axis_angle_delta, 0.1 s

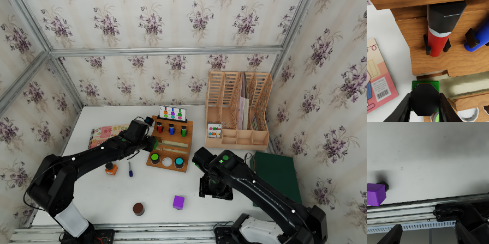R 119 -193 148, -2 0 -100, -12 -99 0, 65. L 402 77 115, 63 -27 -73, -38 -93 1, 34. Camera -127 -76 873, 65 -1 -76, -2 -100 0

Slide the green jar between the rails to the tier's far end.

right position: 0.0 0.0 0.0; rotation: 0.19 0.98 -0.02 0.1; gripper: 6.6
left position: -0.2 -0.8 -0.5; rotation: -0.18 -0.97 0.18 1.2; gripper: 0.0
